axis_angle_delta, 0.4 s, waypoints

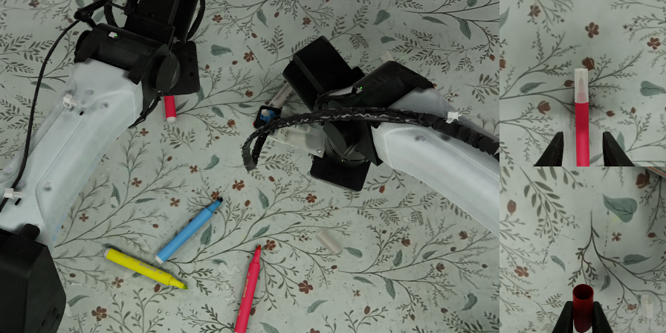R 334 -165 47, 10 -8 -99, 86 -49 12, 15. L 501 54 43, 40 -2 -92, -7 -100 -1, 36. Camera 154 -6 750, 26 -5 -97, -17 -99 0

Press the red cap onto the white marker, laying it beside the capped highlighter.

right position: -0.8 1.2 3.1; rotation: -0.18 -0.56 0.80 22.4; gripper: 0.0
left position: -2.3 -3.0 5.0; rotation: -0.08 -0.22 -0.97 11.4
